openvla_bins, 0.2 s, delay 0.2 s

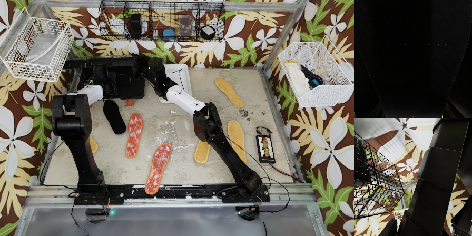R -210 -279 928, -70 -62 35, -32 71 62, 40. L -340 -194 1025, -5 -33 94, 0 -94 -33, 67. Camera 871, 2 -52 -85

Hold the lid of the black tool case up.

128 128 128 128 128 128 103 127 127 134 128 128 128 183
